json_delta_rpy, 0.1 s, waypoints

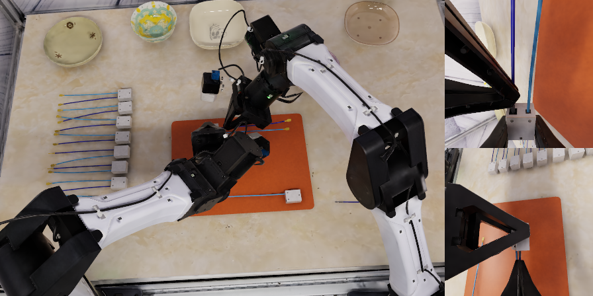R 358 29 103, -28 60 -74, 95 10 -29, 1. L 343 72 91, 82 10 -57, -57 -5 -82, 24. Camera 6 12 853, 37 4 -93, 1 -100 -4

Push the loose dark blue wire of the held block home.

{"right": {"position": {"x": 0.0, "y": 12.1, "z": 6.0}, "rotation": {"roll": 1.0, "pitch": -2.3, "yaw": 1.3}, "grip": 0.00}, "left": {"position": {"x": 0.4, "y": -19.9, "z": 6.0}, "rotation": {"roll": -3.8, "pitch": -0.8, "yaw": -2.3}, "grip": 0.00}}
